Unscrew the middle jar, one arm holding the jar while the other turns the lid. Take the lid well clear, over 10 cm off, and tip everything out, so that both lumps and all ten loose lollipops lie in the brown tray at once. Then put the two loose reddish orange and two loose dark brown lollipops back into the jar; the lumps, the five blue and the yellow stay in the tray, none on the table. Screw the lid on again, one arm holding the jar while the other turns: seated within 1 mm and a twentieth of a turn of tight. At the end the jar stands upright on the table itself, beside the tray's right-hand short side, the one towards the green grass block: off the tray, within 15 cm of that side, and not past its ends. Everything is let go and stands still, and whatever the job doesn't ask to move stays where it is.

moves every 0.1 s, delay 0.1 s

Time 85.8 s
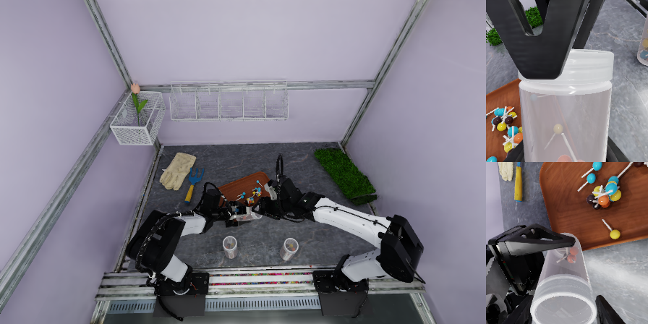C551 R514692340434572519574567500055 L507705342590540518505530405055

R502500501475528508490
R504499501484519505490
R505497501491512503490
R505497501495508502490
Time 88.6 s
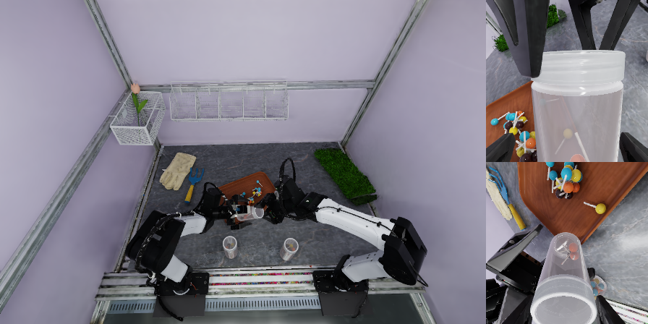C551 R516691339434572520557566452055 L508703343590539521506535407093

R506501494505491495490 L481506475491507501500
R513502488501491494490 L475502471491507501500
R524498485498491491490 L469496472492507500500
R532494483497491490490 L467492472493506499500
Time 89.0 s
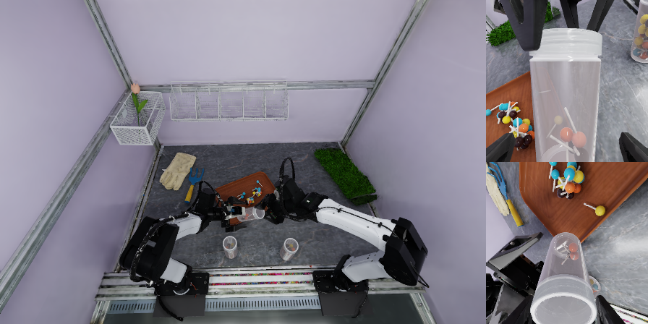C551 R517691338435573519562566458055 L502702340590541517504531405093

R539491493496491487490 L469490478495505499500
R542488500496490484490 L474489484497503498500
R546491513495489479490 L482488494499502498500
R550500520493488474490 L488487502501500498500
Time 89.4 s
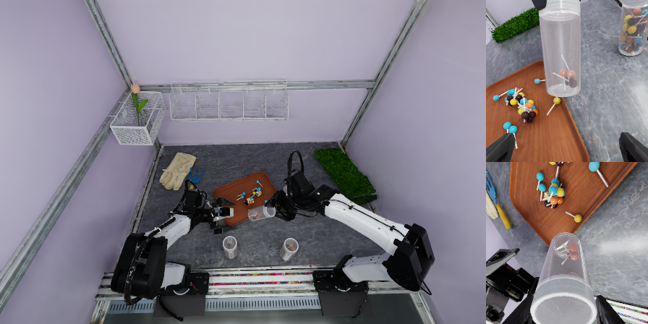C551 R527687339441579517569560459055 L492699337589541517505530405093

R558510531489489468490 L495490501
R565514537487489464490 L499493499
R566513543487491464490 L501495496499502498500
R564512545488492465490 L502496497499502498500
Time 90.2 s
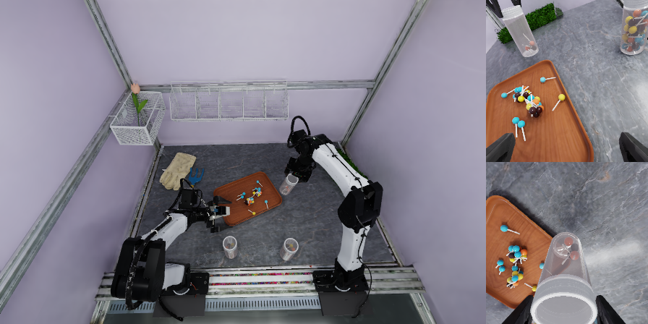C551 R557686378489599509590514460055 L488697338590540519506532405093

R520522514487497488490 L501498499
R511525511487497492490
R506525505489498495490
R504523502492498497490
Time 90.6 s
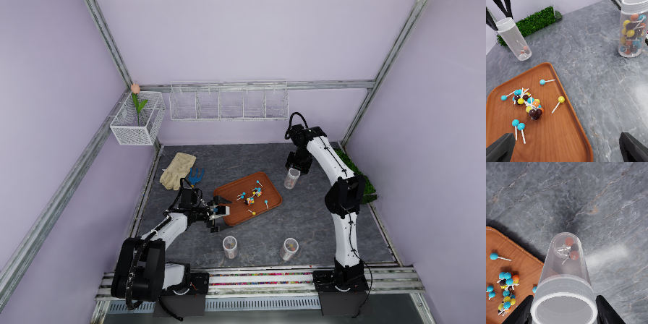C551 R560691389497600506591505460055 L489696338590539518505531405093

R506520494492498497490
R506518491492498497490
R506518489491498497490
R506516490492498497490
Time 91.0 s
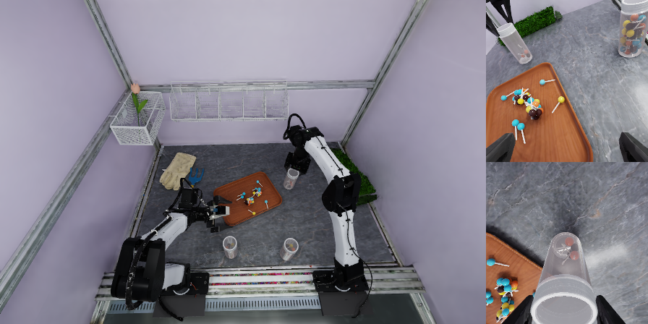C551 R560694390498600504591504459055 L489696338590539518505531405093

R506513491493498497490
R506513491493498497490
R506512491493498497490
R506511491493498497490
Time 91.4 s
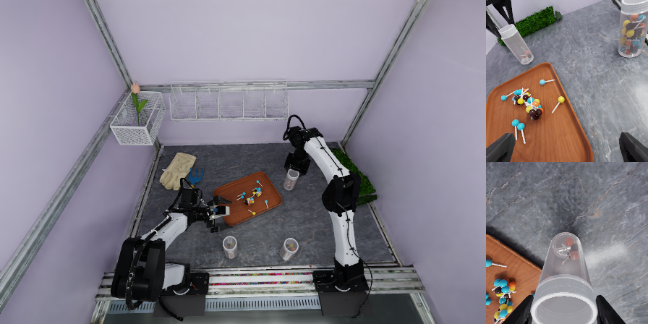C551 R560695389498600504591503459055 L489696338590539518505531405093

R505511492493498497490
R504510493494499498490
R503506494496499499490
R502501496
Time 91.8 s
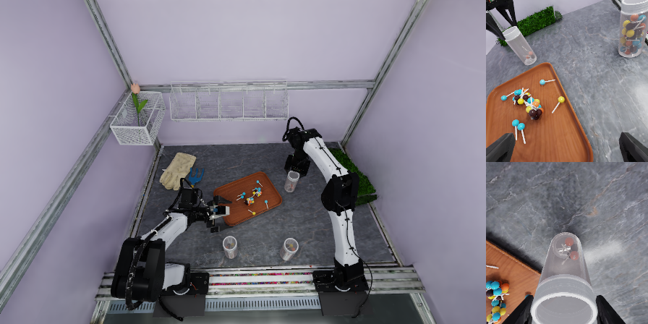C551 R561697389499600500592501461055 L489696338590539518505531405093

R502501496
R501501496
R501501496
R501501496
R501501496
R501501496
R501501497
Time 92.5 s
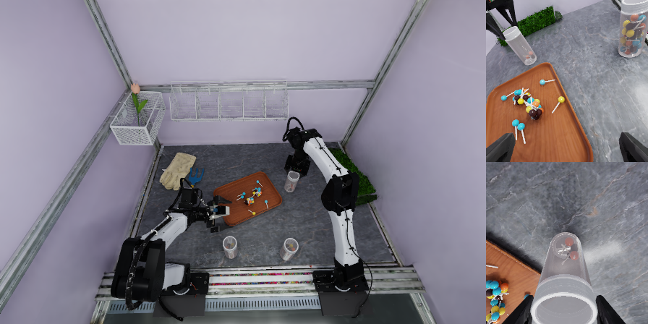C551 R561697389499600500592501461055 L489696338590539518505531405093

R501501497
R501501497
R501501497
R501501497498500499530
R501501497498500499530
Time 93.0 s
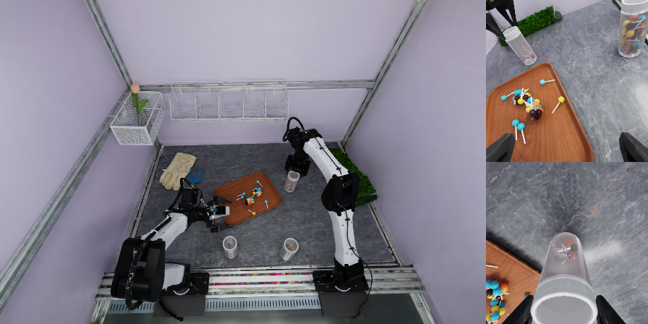C551 R562697388499600500592500461060 L489696338590539518505531405093

R500500499499500500520
R497498507503500501500
R496498510505500501500
R496498510505500501500
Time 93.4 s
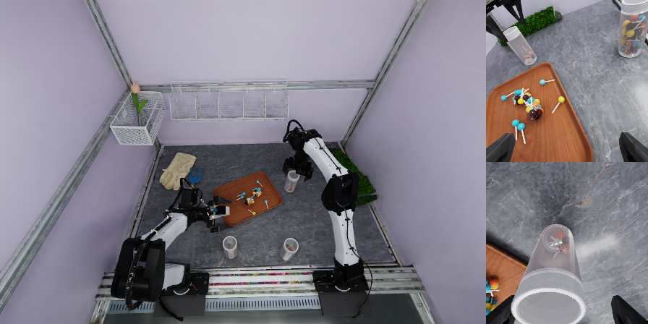C551 R563698385501600494592497461084 L489696338590539518505531405093

R495493513508500502500
R495487514510500503500
R497478508511500503500
R499469501512500503500
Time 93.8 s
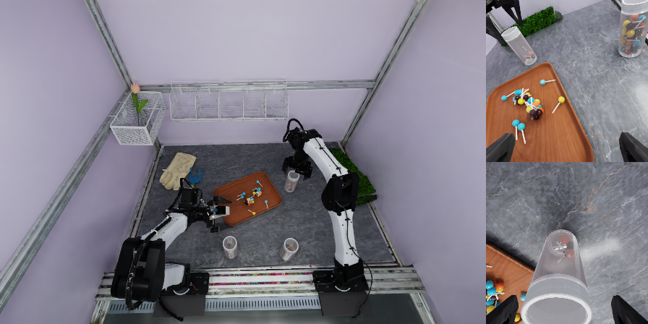C551 R562698388500600498592499461084 L489696338590539518505532405093

R503463486509500502500
R507457477507500502500
R508458473505500501500
R509464470503500501500
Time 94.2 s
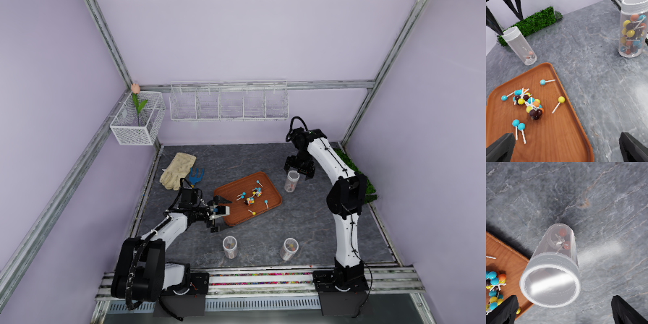C551 R563692384499600502592502461084 L489696338590539518505532405093

R507473474
R505478479
R502483488
R501486492503500500500
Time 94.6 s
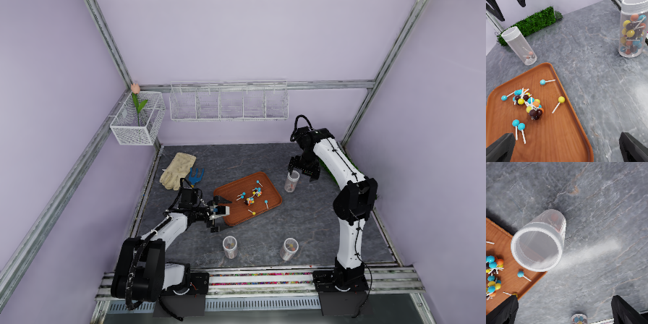C551 R565686378498600502592502461084 L489696338590539518505532405093

R502487493503500501500
R502487494503500501500
R501485495504500501500
R500485496504500501500
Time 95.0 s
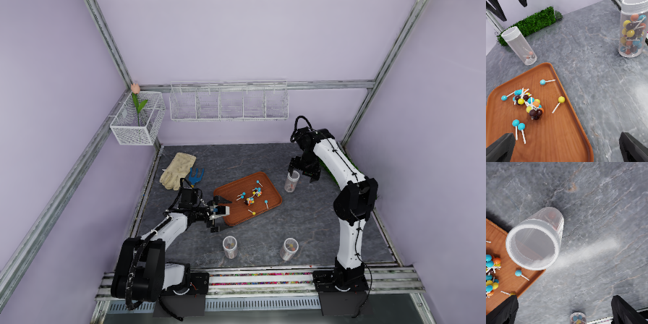C551 R565686377499600501592502461084 L489696338590539518505532405093

R500486496504500501500
R501492498
hold
R500503500
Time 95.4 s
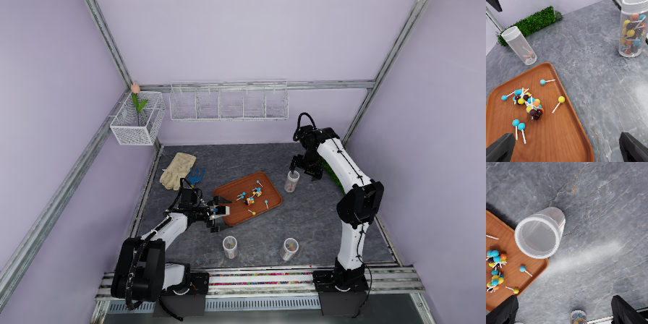C551 R566682376497600506592505461084 L489696338590539518505532405093

R500504501
R500503501
R500503501
R500503501
R499502501
R500502501
R499502501
R500502501
R500502501
R499502501
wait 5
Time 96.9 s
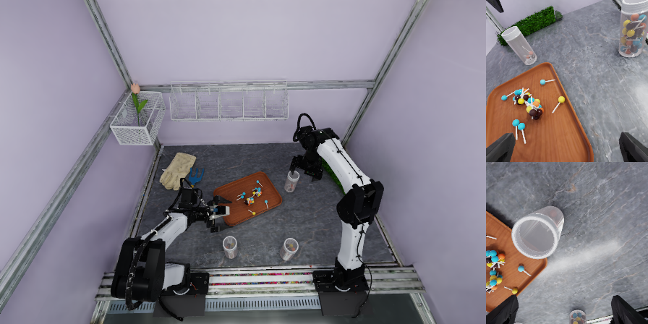C551 R566683376498600505592504461084 L489696338590539518505532405093

hold
hold
hold
hold
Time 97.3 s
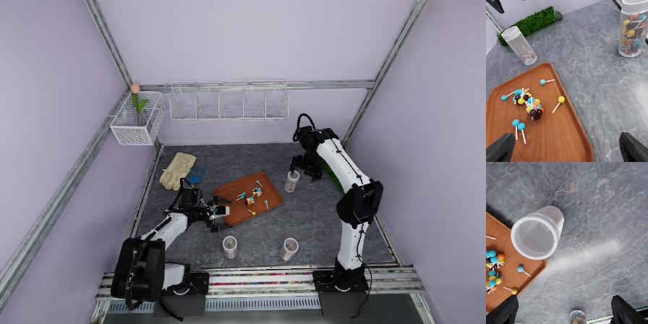C551 R566683376498600504592504461084 L489696338590539518505532405093

done
